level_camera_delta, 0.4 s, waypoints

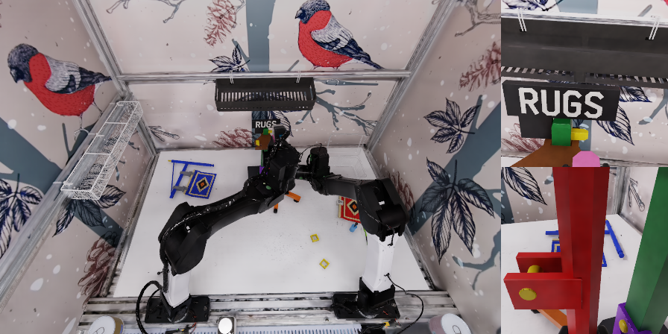R 84 699 575, -96 16 22, 22 -1 98, 13. L 78 518 561, -8 -1 100, 100 -5 8, 14. Camera 876, -1 76 65, 100 1 0

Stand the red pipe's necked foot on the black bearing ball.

R500500500499500500487 L501514501497501504486
